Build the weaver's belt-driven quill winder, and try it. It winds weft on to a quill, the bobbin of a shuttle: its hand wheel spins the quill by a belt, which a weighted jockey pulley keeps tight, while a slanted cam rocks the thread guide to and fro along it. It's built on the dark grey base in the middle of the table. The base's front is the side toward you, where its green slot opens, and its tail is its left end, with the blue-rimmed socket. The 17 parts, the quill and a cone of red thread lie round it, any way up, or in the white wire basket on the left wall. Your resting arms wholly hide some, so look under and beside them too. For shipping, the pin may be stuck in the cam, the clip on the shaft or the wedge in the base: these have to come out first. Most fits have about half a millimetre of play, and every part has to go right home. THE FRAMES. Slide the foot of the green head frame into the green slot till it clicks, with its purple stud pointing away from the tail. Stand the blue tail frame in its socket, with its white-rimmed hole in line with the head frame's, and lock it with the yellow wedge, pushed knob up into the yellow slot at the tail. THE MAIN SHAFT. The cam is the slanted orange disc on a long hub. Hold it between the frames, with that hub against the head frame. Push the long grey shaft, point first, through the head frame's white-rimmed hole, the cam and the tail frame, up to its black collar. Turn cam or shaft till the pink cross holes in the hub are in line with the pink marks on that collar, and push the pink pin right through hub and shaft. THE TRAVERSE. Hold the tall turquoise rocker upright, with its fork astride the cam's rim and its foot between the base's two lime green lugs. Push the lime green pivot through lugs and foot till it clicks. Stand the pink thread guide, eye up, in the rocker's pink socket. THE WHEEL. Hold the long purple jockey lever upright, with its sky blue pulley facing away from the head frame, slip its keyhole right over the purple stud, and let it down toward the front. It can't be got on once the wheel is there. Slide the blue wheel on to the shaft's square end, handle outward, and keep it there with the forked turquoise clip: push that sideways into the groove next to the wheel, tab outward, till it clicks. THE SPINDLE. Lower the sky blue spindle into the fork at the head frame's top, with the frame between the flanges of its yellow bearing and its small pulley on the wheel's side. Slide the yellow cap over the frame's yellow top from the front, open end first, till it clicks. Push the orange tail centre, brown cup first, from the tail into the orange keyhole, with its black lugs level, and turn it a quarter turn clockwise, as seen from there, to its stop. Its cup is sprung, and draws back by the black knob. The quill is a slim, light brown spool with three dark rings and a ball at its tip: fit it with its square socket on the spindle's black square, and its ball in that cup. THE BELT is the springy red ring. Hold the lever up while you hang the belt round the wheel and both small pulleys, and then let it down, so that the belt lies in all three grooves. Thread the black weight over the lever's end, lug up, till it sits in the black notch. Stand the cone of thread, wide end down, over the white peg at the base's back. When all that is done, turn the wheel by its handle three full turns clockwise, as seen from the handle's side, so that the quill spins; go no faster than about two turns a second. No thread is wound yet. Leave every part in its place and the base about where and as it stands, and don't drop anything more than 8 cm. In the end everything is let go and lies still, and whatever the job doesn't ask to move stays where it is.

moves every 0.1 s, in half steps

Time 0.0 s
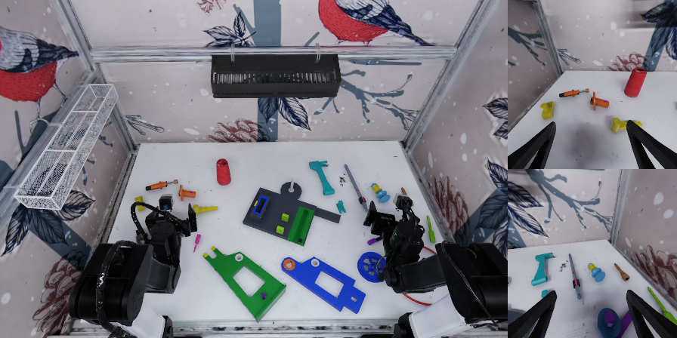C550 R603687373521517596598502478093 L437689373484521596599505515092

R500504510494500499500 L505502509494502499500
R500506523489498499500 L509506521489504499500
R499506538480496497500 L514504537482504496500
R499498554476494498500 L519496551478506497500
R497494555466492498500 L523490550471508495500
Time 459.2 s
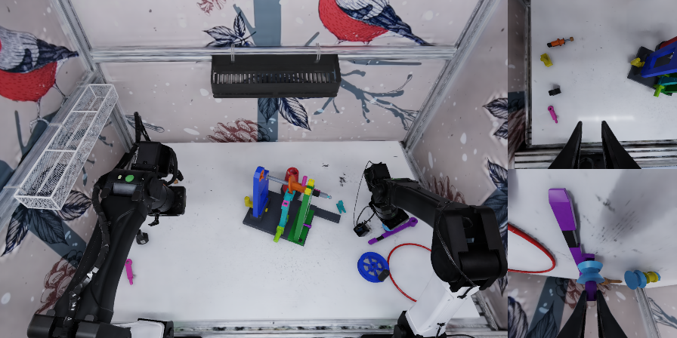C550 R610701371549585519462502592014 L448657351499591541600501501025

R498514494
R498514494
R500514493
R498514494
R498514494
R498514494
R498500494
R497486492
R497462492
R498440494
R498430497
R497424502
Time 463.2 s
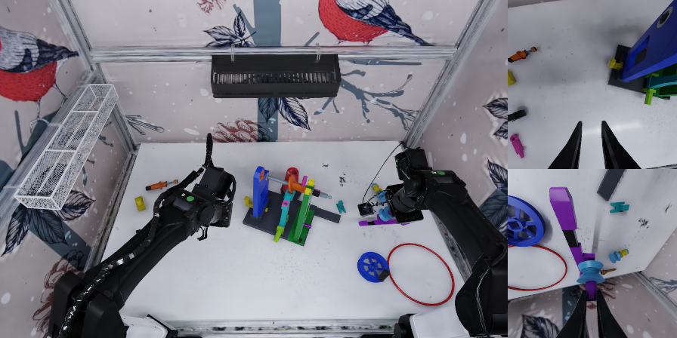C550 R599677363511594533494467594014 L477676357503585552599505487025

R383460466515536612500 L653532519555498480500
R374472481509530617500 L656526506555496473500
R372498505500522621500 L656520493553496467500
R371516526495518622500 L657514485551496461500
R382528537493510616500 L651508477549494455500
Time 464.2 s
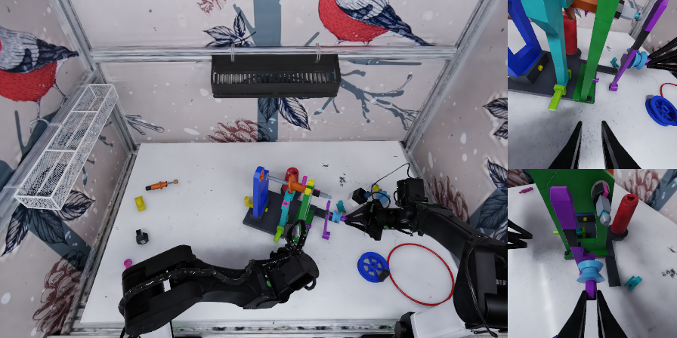C550 R568689363428560534544503590014 L532696340533553578594481473025

R452476519508494527500 L532480493516492475500
R465476514507494520500 L516478501512492483500
R479484509507496515500 L505480506508492491500
R484488505504496512500 L499486506506494495500
R484490502503494510500 L498490504506494498500
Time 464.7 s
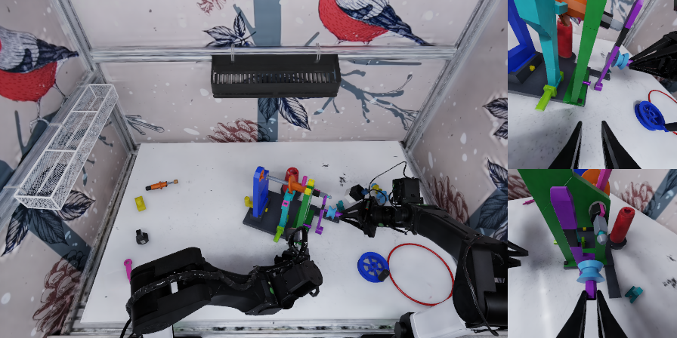C550 R565687365424555536544503590014 L535694340536547581593474474025

R483490501503494510500 L498492504506496498500
R486492501502494509500 L498494501
R490494500502496506500
R496498501
hold
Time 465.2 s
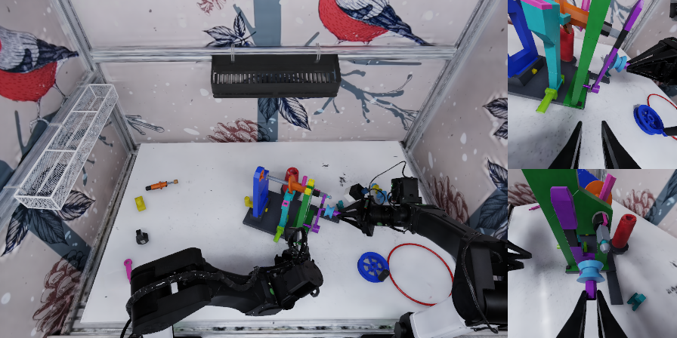C550 R563686366421551534542503591014 L535693340535544583593473475025

L500504500
hold
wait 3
R499502498500500500500
R497502500501498502500
R494502502
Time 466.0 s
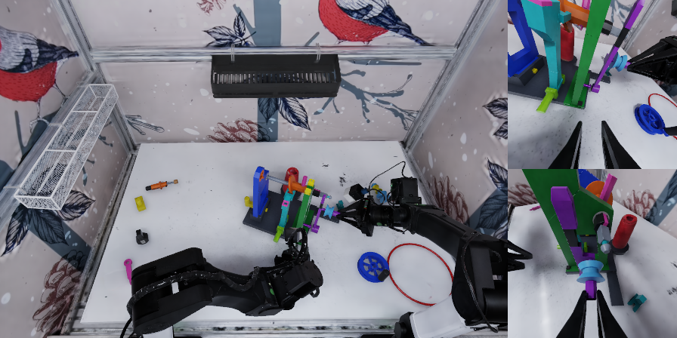C550 R562686366421551534541504591014 L535694340535544583593473475025

R491500505502498503500
R486498505
R485496507
R489496506
R491498502
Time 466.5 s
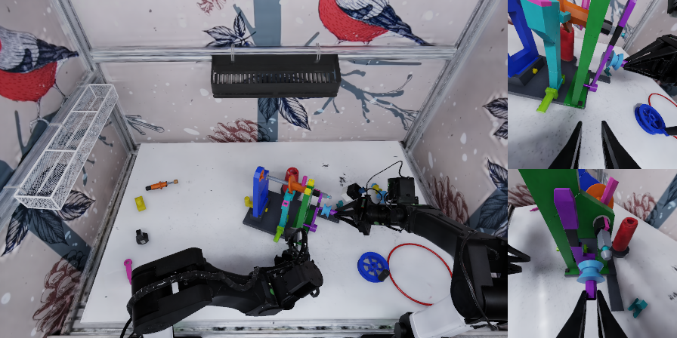C550 R561686367420550534541502591014 L535694340535544583593474475025

R494498499
hold
hold
hold
R502498499502500503500
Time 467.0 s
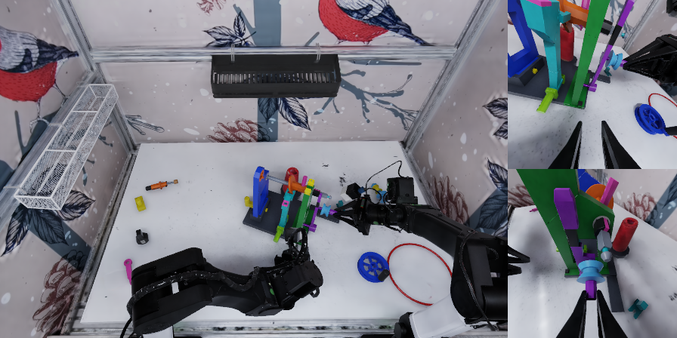C550 R560686367420550534541503591014 L535694340535544583593474475025

R504498499504500505500
R499496498504498505500
R496496498502498506500
R493496500
R490496503
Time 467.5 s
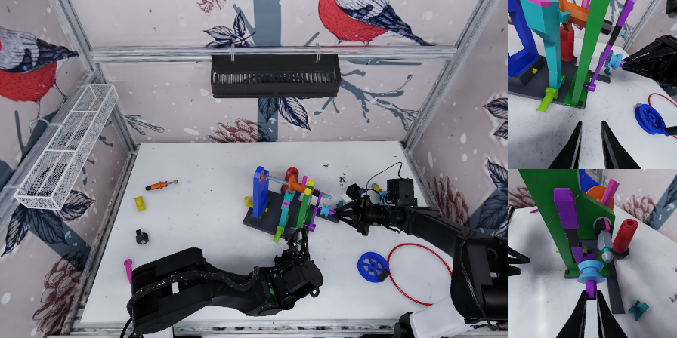C550 R560686367420548535541502591014 L535694340535544583593474475025

R490496503
R493496500
R496496501
R497496500
R497496500
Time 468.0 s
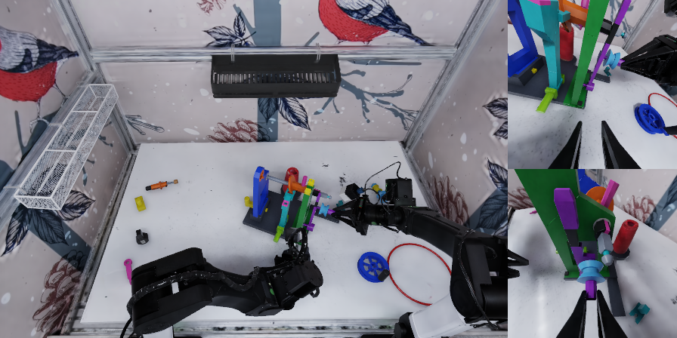C550 R559686367419548535541503591014 L535694340535544582593474474025

R497496500
R497496500
R497496500
R497496500
R499496498
R499496498
R499496498
R499496498
R493496500
R487496503502498503500
R487496503
R484496505
R484496505
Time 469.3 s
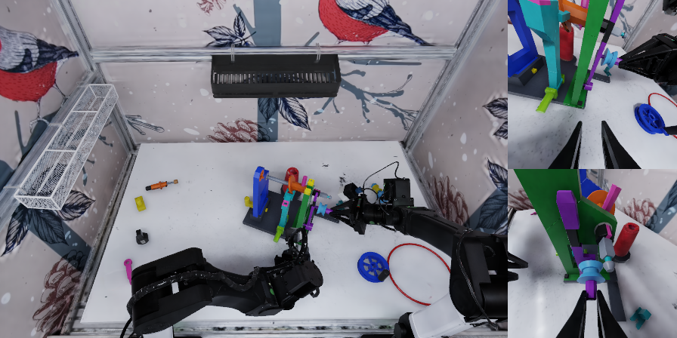C550 R557686368418546535540502592015 L535694340535544582593474474025

R485498504501500502500
R490498503
R496500501
hold
hold
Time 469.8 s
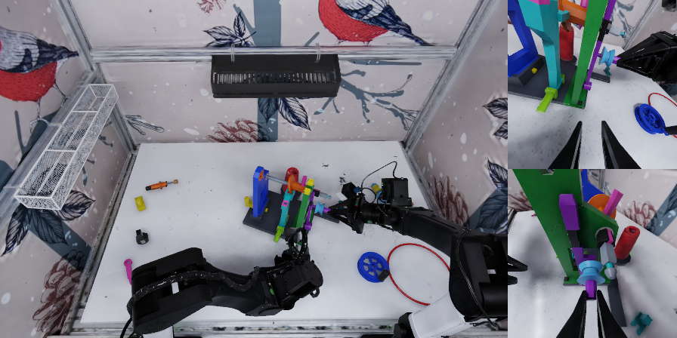C550 R556685368418545535539501592014 L535694340535544582593474474025

R501502502500502503500
R506502501
R508502501501502504500
R508502501500502507500
R510502500502502509500
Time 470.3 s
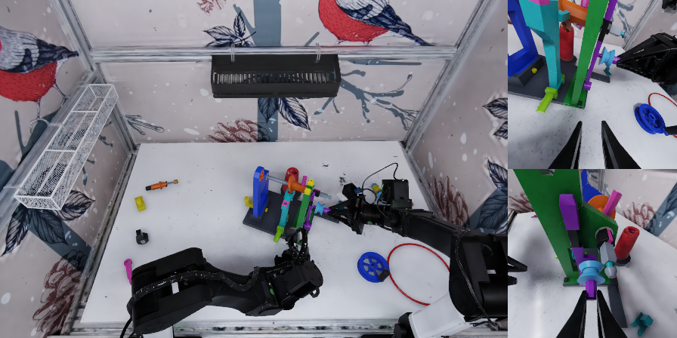C550 R556686368417543535540501592014 L535694340535544582593474474025

R513502500502502509500
R510502500500502507500
R507502502500502507500
R505500504
R505500504
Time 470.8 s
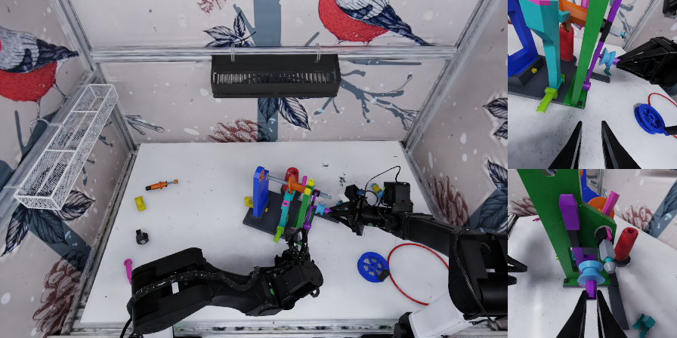C550 R556686368416540536540502592014 L535694340535544582593474474025

R501500502501500504500
R497502502
hold
hold
hold
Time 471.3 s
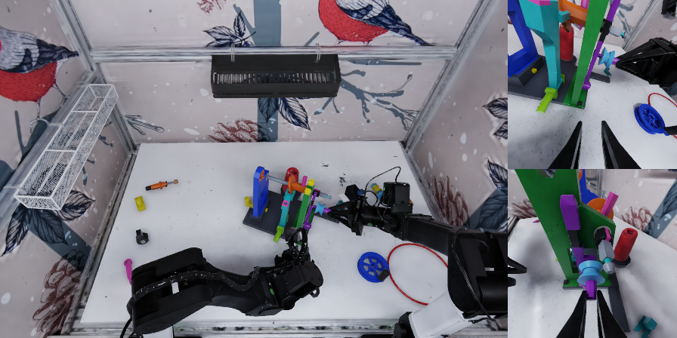C550 R556686368415538536540502592014 L535694340535544582593474474025

hold
R502500503497500502500
R506502508492500503500
R509502511488500504500
R508502514484502505500
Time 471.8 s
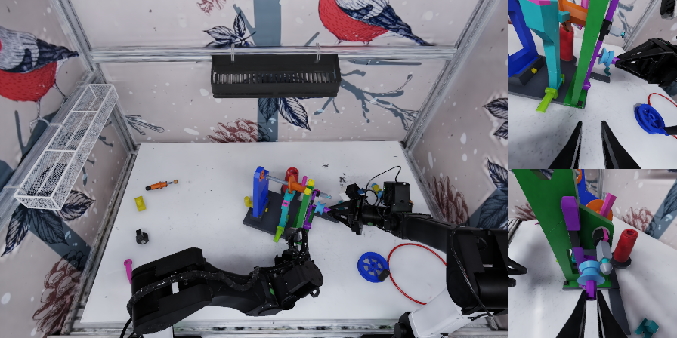C550 R556686369414537535539505592015 L535694340535544582593474474025

R508502514482502503500
R510504513482502503500
R510504510486502501500
R509504505490504500500
R508502504492504499500
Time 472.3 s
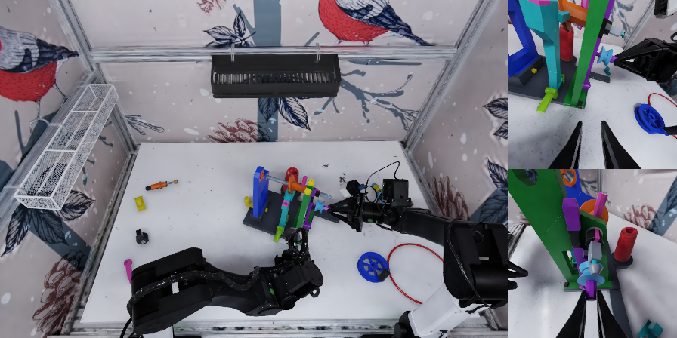C550 R556686370413536532538511592015 L535694340535544582593474474025

R508502504493504498500
R508502504493504498500
R507502502493504498500
R507502502493504498500
R507502502
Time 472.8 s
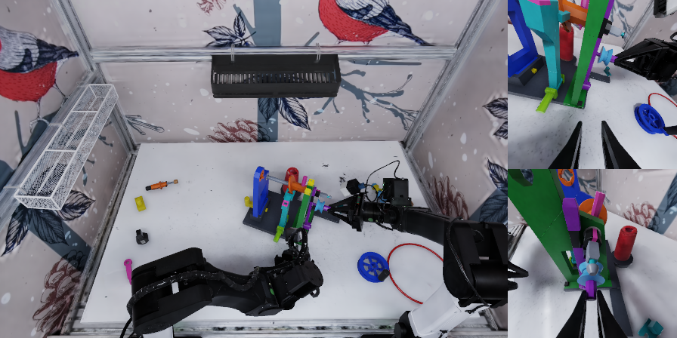C550 R557686371413537532539513591015 L535694340535544582593474474025

R506502501
R504502499
hold
hold
hold
R502502499500500500540
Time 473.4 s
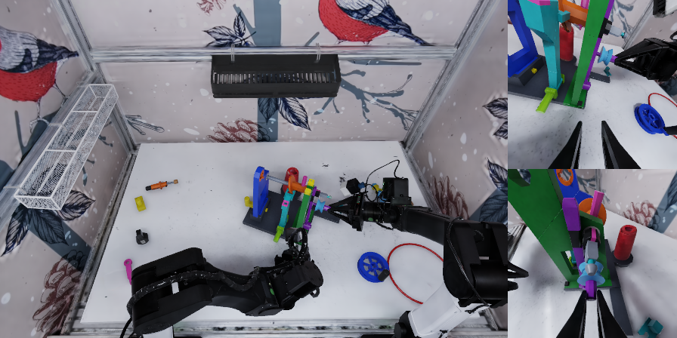C550 R557687370413538532539514591022 L535694340535544582593474474025

R502502499500500500540
R500500503504500499526
R502498506508500497500
R503498508509500498500
R502498506509500498500
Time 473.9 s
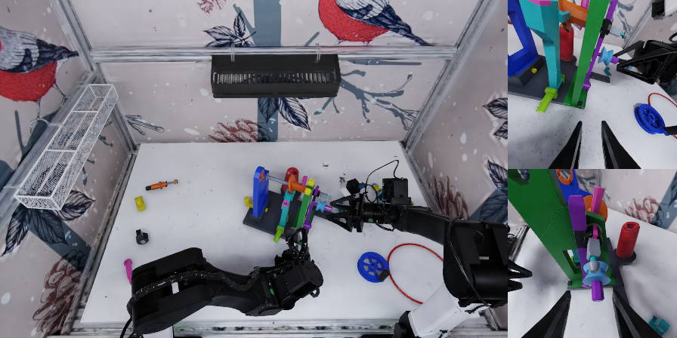C550 R557687370413538531539517590056 L535694340535544582593474474025

R500498507509500498500
R502498506506500498500
hold
hold
hold
